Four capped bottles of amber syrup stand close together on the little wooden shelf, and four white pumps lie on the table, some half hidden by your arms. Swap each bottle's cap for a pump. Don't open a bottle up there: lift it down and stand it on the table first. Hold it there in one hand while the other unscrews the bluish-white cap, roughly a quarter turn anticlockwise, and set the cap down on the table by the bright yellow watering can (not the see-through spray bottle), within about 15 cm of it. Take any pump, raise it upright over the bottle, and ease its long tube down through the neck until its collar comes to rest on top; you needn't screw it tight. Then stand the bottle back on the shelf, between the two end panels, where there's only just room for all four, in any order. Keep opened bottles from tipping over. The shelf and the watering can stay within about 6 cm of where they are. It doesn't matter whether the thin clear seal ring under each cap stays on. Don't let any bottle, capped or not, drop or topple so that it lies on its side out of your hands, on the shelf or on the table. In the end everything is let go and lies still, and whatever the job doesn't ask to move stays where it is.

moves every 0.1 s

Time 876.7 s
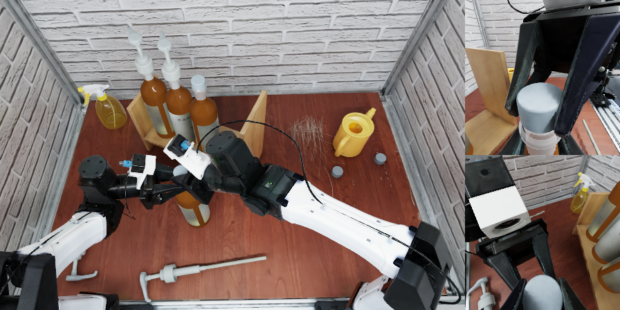C559 R473655329417547531536502593031 L477664328600500509509501400030

R498497498502469501490 L497499503
R498497498502469501490 L497499503
R499497498501469501490 L496499503
R499499498501468501490 L497499502
R499508497500468499490 L497499502
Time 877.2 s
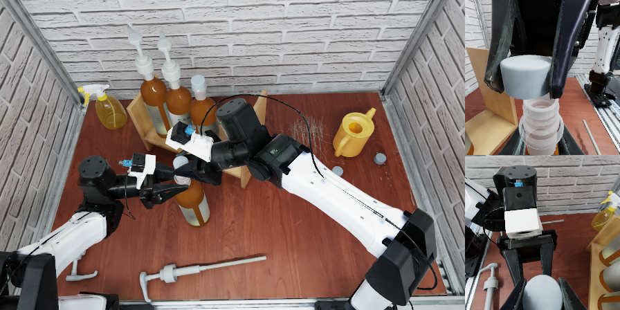C559 R474649332411545505504498600031 L477664328599500510510500401030

R497515491498466499490 L497499501
R496513485496473499490 L497499501
R497506484495480500490 L497499501
R501498486495487500490 L498499501
R503495491496491500490 L498499501
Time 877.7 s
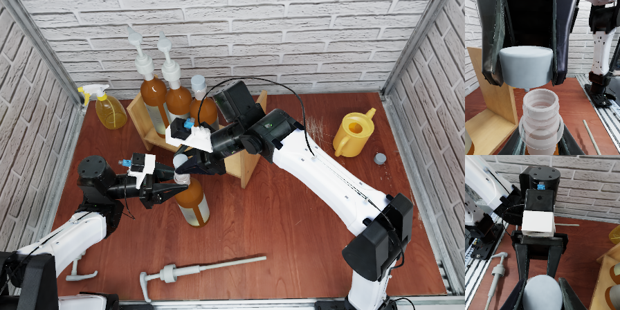C559 R474646330412546486482497598031 L477664329599500510510500401030

R502497495496494500490 L498499501
R502503497495495500490 L498499501
R501506499494496500490 L498499500
R500505500495496500490
R500503500495495501490
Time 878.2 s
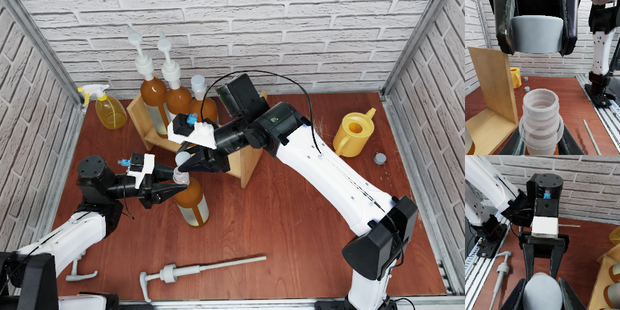C559 R476643329413547484481498598031 L477664329599500510510499401030

R500502501496495501490
R500505501495495501490
R498509500495496500490
R496511500495496500490
R495511500495496501490
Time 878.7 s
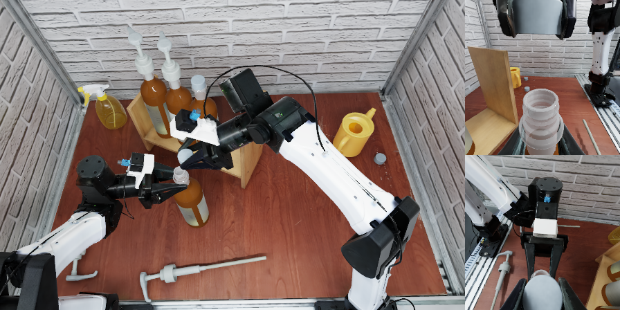C559 R478641329413547484481498598031 L476664329599500510510500401030

R494511501496496501490
R494510501496496501490
R494510501496496501490
R495509501497496501490
R497505500498497501490
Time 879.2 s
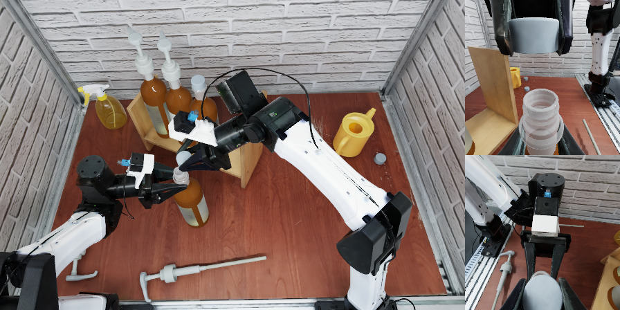C559 R476644330414546480478502598031 L476664329599500510510500401030

hold
R500497499
R500497499
hold
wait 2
R507502501500503500490
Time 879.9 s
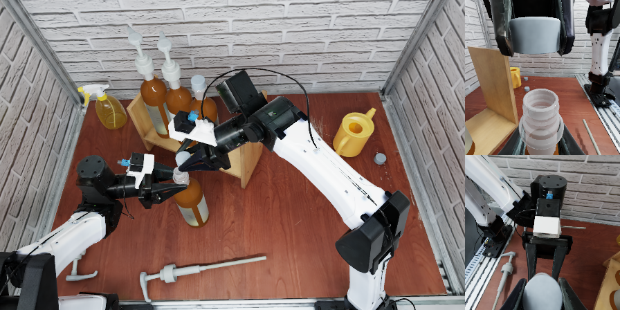C559 R476643329413545479477502597031 L476664329599500510510500401030

R513504502500505499490
R526507503500510499490
R537504504502514500490
R536498503504514501490
R536495506506515501490
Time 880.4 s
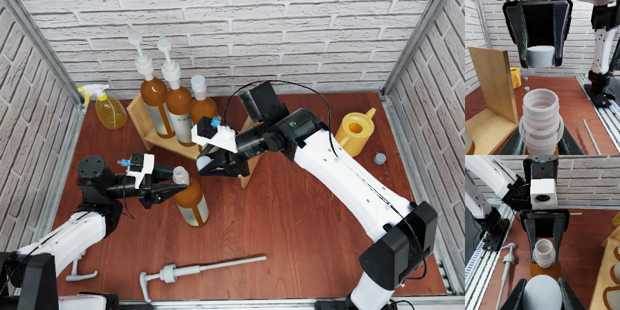C559 R488648330413547487488505599031 L476664329599500510510500401030

R536500509505516501490
R540509510503518499490
R530507509502515499490
R529506510503515499490
R532508511503515499490
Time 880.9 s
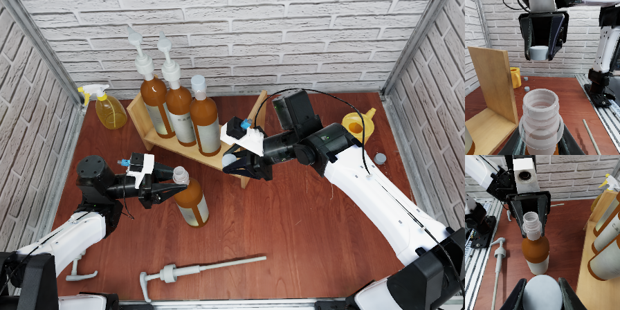C559 R501651333412548503505503600031 L476664329599500510510500401030

R539513510502517498490
R531508509502515499490
R530508509503514499490
R532510511503515499490
R539515512502517498490
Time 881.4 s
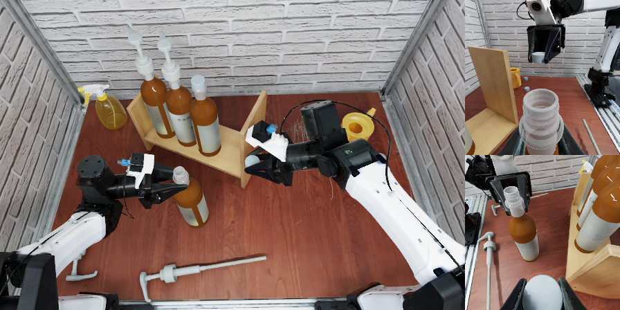C559 R514657336415549517522503598031 L476664329599500510510500401030

R531511511502515498490
R529510510502514498490
R532512511502515498490
R538517512501517498490
R531513511501515498490
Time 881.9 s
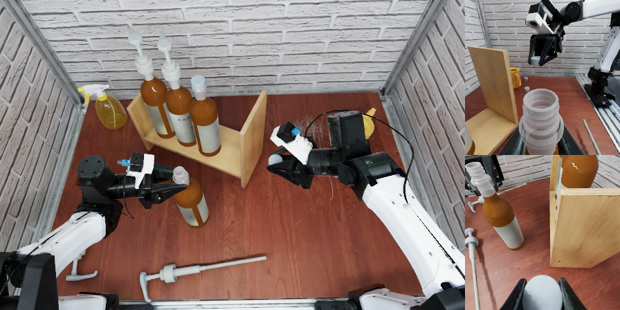C559 R528662340421552532539503592031 L476664329599500510510500401030

R530512511502514498490
R532513513502515498490
R539517514501517498490
R531512512501514498490
R530512511502514498490
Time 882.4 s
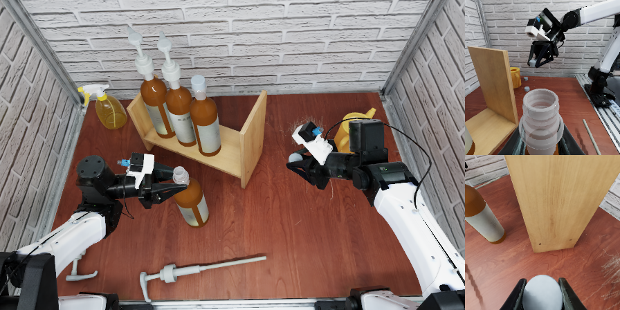C559 R540668344428553544554503584031 L476664329599500510510500401030

R532513512502515498490
R538517513501517497490
R531512512501514497490
R530512513502514498490
R533515514501515498490
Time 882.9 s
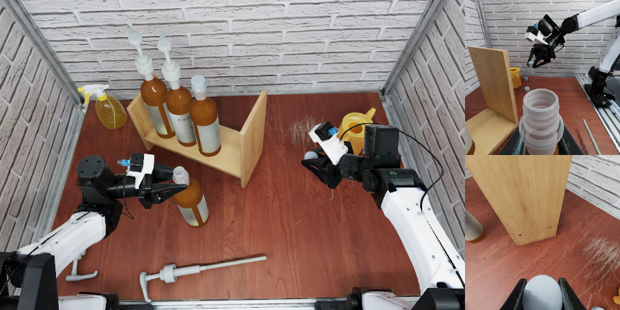C559 R552673349437555554566502575031 L476664329599500510510500401030

R539520515500517498490
R531515513500514498490
R530517513500514498490
R533520514499515498490
R540524516498518498490
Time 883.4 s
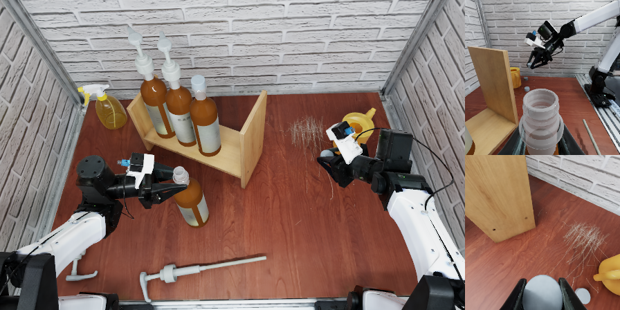C559 R564678353447556564578502563031 L476664329599500510510500401030

R533520513499515498490
R531520513499515497490
R533520513500516497490
R540524516499518498490
R533520512499515498490
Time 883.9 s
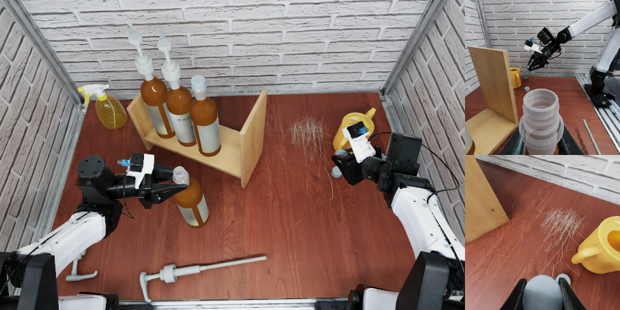C559 R577686358460559570588502548031 L476664329599500510510500401030

R532521512499516498490
R533521512500516498490
R539526514499519498490
R533522510499516498490
R531522510500516498490
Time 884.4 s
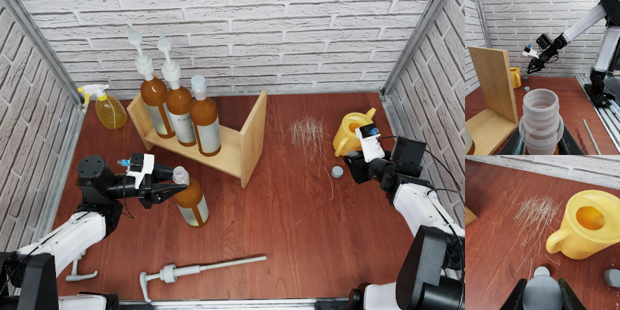C559 R587694363472562573594503533031 L476664329599500510510500401030

R532523511501517498490
R538529512500519498490
R530524509499516498490
R528524508500515498490
R527525509501515497490
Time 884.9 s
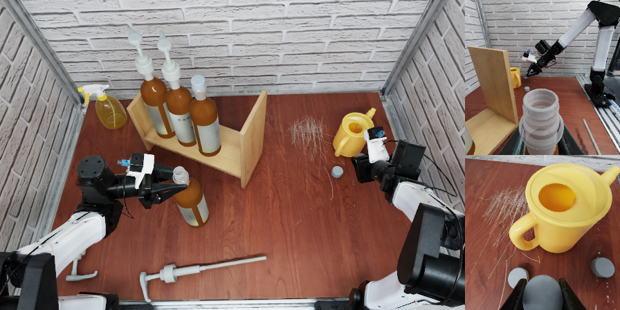C559 R597704366484564575598503519031 L476664329599500510510500401030

R529530508501516498490
R524526505500514498490
R519520503501512498490
R515514504503509497490
R512516503503508497490
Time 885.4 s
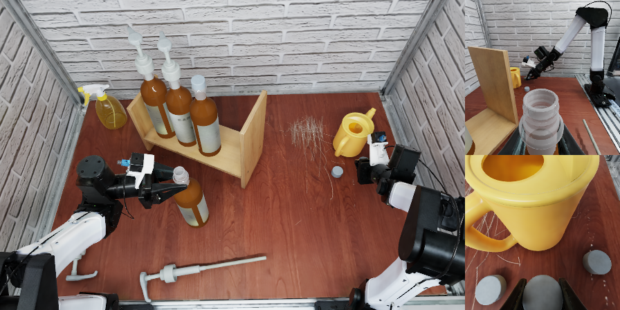C559 R602714369492565575600502509031 L476664329599500510510500401030

R511518501501507498490
R510515500501507498490
R509508500502506498490
R508507499502505498490
R507509498502505499490
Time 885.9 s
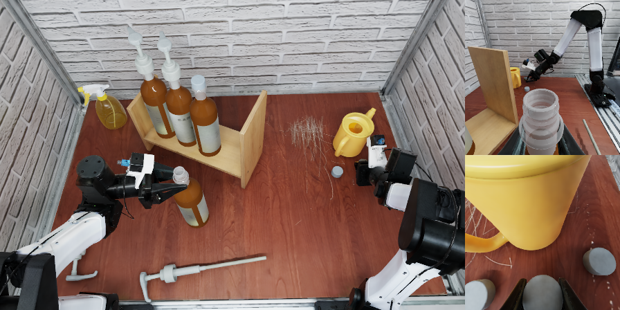C559 R604718369495565576600501506031 L476664329599500510510500401030

R506512497501505499490
R505513497501504499490
R505510497501504499490
R505506498501504499490
R505503498501504499490
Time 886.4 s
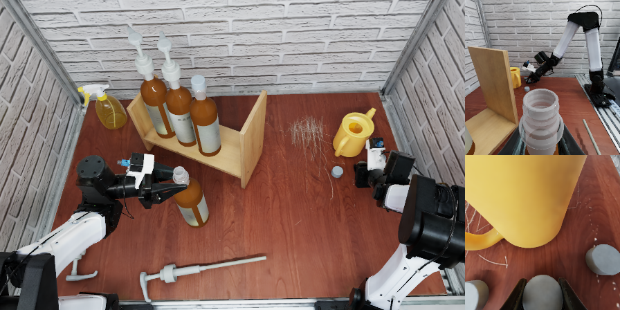C559 R604721369495565576600501506031 L476664329599500510510500401030

R504502498501504499490
R504503497501504499490
R504503497501504499490
R504503497500504499490
R503502499
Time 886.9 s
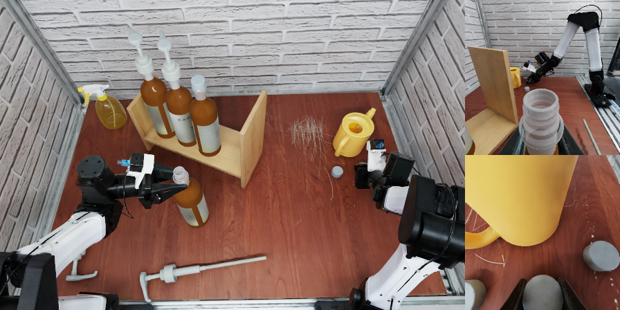C559 R605721369497565576600501503031 L476664329599500510510500401030

R502501500
hold
hold
hold
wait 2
R499500499500499500521
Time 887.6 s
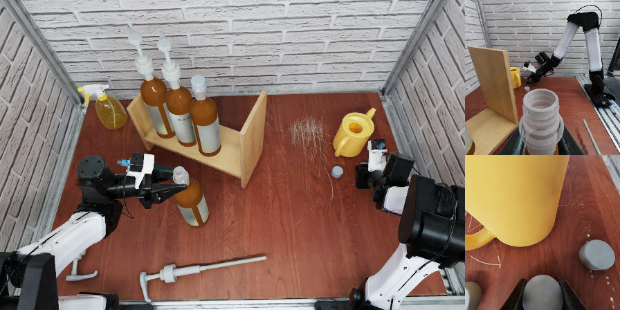C559 R606721369499564576600500501032 L476664329599500510510500401030

R499500499500499500521
R499500500500499500519
hold
hold
hold
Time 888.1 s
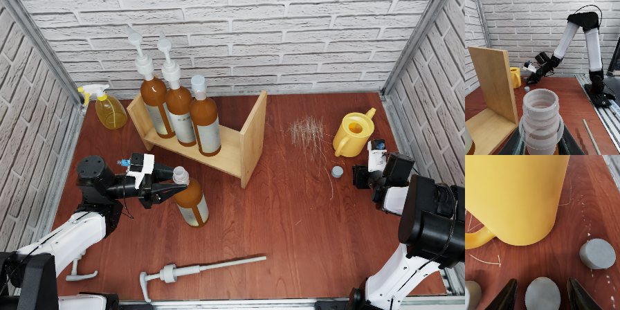C559 R606722368499565576600500501051 L476664329599500510510500401030

R499493499
R499486498
R496469492500498500524
R492451487500496500524
R482448482500491499512
R473459477498488500500
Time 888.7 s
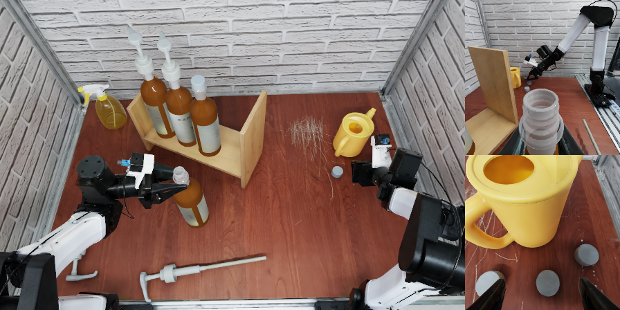C559 R603708365496563578600499505074 L476664329599500510510500401030

R466476472495486500500
R472492475493488501500
R465497474493487501500
R461498474493486501500
R455495471494484500500
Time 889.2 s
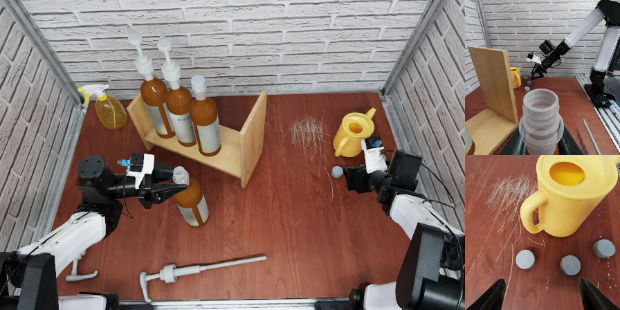C559 R592704357485567573598500520074 L476664329599500510510500401030

R465493477496487500500
R466495477496488499500
R463498476495487499500
R456499472494485499500
R467498477496489499500
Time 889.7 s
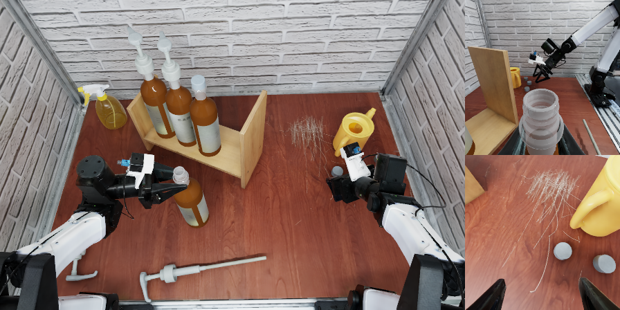C559 R578701350474570567593500536074 L476664329599500510510500401030

R469498477496489499500
R467500475495488498500
R460500473495486498500
R469500477496489498500
R471501477495490497500
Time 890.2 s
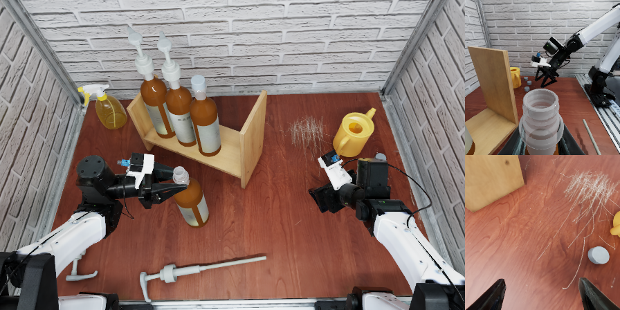C559 R564700342464572559586501551074 L476664329599500510510500401030

R470502476495490497500
R463501474495488496500
R474500478496491497500
R475501479496492497500
R473501478495492496500
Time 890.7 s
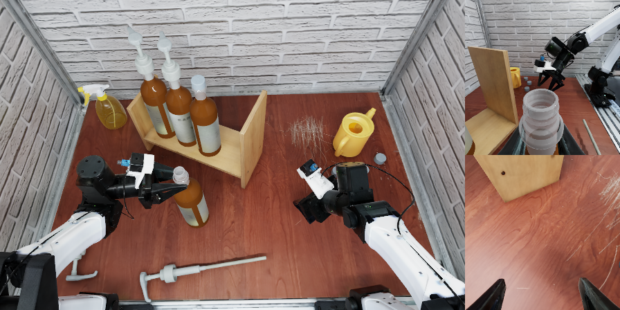C559 R551701335458576550576500565074 L476664329599500510510500401030

R464500475495489496500
R474498480496492497500
R476495483498493497500
R473493485498492497500
R464492482498489496500
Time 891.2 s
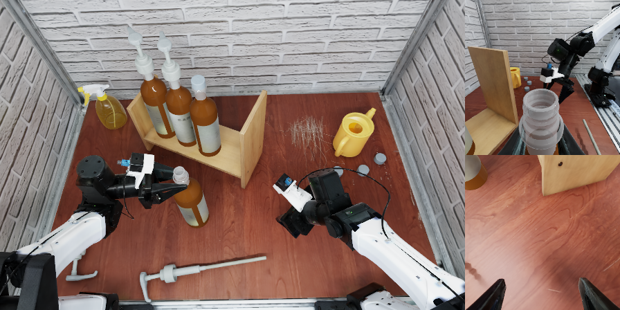C559 R537703325453580538563501577074 L476664329599500510510500401030

R473491488499493497500
R475494487498493497500
R473496485498493496500
R465495482497489495500
R473494487498492496500
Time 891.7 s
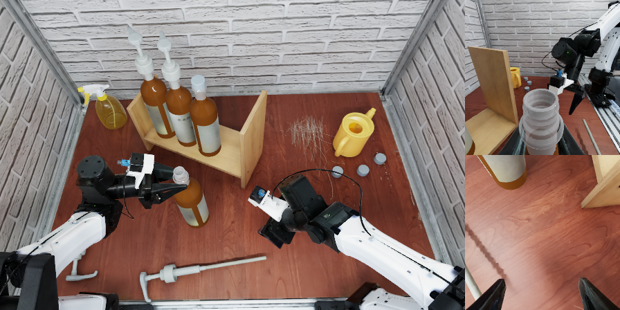C559 R524703318451583527549501587074 L476664329599500510510500401030

R474494488498493496500
R472495486499492496500
R465496481498489495500
R473495486499492496500
R474495487499492495500
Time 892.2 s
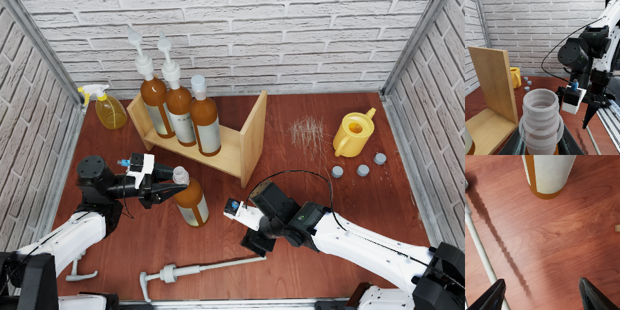C559 R511703311452586518536500593074 L476664329599500510510500401030

R472495485499491495500
R465495482499488494500
R474496485499491495500
R475496485499491495500
R473497484499490494500
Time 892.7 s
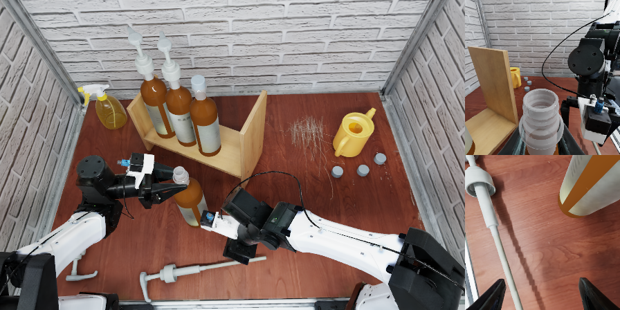C559 R499703305454588509522501598074 L476664329599500510510500401030

R465497480499487493500
R474497484500490494500
R476498483500490494500
R476499483501489493500
R468499480501487493500
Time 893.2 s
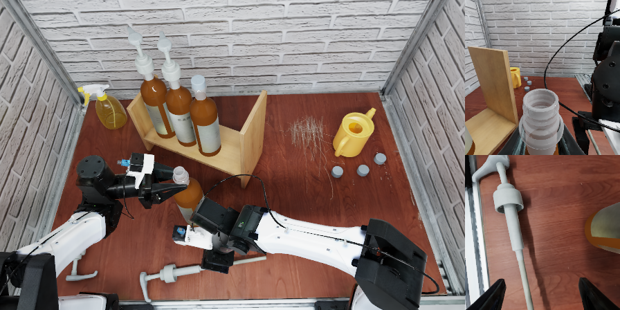C559 R485703298458591502507501600074 L476664329599500510510500401030

R475499483501489494500
R481500485501490494500
R486499488501491494500
R484499488501492494500
R487499488501492494500
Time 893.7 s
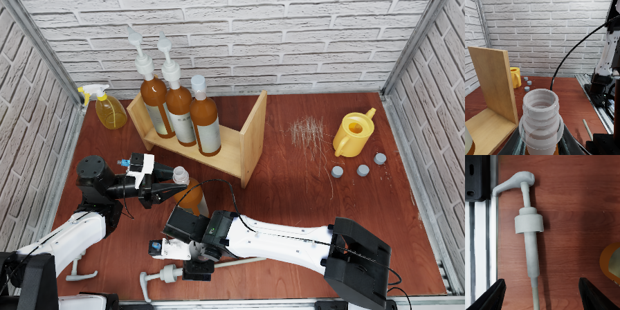C559 R474704292462592497495501600074 L476664329599500510510500401030

R491500489501493495500
R494499492501495495500
R498499494501496496500
R498498495501496496500
R498499494501496496500
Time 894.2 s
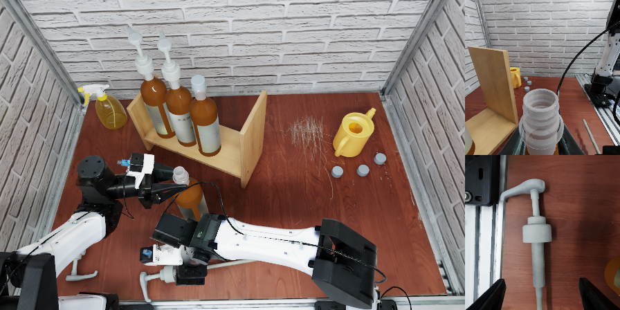C559 R471705290464593495490501599074 L476664329599500510510500401030

R495498494501496496500
R495499493501496496500
R497499494501496496500
R500499495501497497500
R502498497501498497500
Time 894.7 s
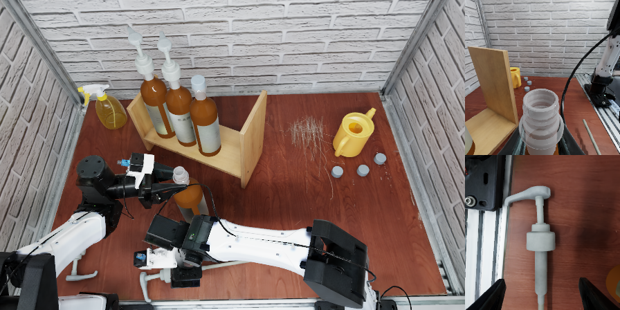C559 R468705289465594494487501599074 L476664329599500510510500401030

R503498497501499497500
R503498498
R502498498
R502497498
R502498498
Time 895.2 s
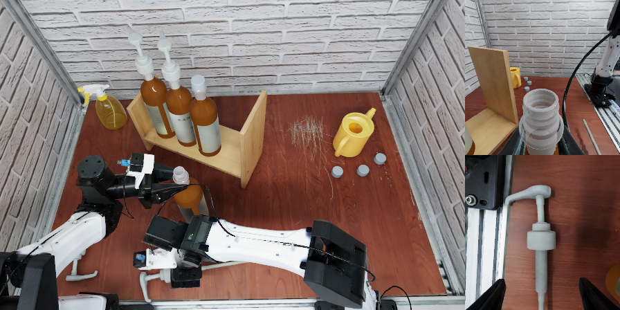C559 R469704288467594495486500599074 L476664329599500510510500401030

R502500498
R502501499
hold
hold
hold
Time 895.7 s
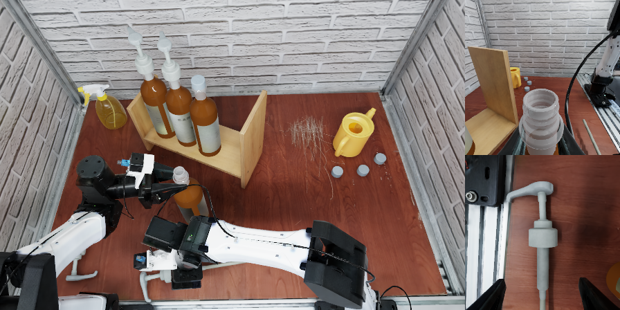C559 R469705288468595495486500599074 L476664329599500510510500401030

hold
R496505500
R492510500500500499500
R485522499500500497500
R479530499501501496500
R478535498501501495500
R478536498501502495500
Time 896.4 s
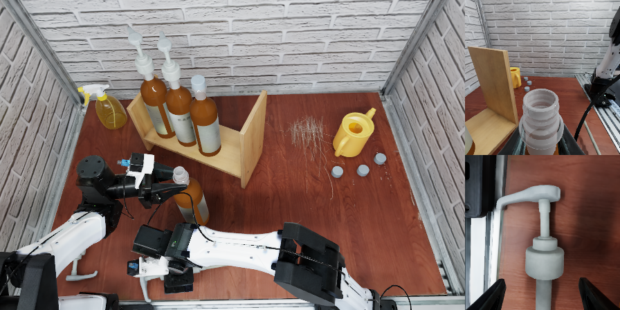C559 R463716287475597495484501599074 L476664329599500510510500401030

R481527500501503496500
R484519501501504498500
R492509501501504499491
R496502502500503500491
R499500501500503500495
